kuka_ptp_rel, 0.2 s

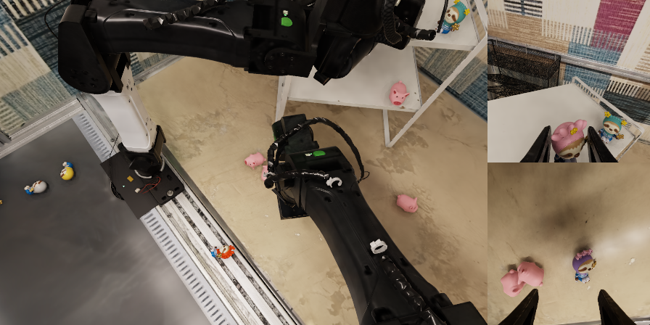R joints 62 105 79 -52 5 92, 193 29 74, 16 14 -98, -50 -84 -20, 61. L joints -44 90 87 -3 -54 -15, 416 98 404, 98 17 -7, 18 -97 18, 33. Camera -22 -80 700, 27 33 -91, 78 -63 0

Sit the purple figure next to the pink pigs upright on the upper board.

R: PTP_REL {A1 0.01, A2 -0.07, A3 -0.04, A4 0.10, A5 0.01, A6 0.00}
R: GRIP(62.9)
L: GRIP(29.1)
